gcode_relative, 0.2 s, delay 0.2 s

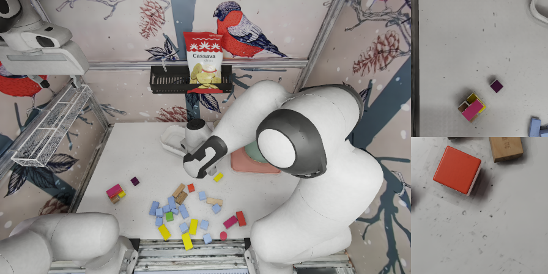R 349 -28 119, 0 -1 -100, 72 70 -1, 42. L 339 353 578, -3 0 -100, -1 -100 0, 78. Camera -120 -58 881, 65 0 -76, -1 -100 0

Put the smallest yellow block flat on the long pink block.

T1 G91 G1 X4.4 Y-18.8 Z-0.4 A0.0 B0.0 C0.0 S43.3
T2 G91 G1 X0.0 Y0.0 Z0.0 A0.0 B0.0 C0.0 S78.0
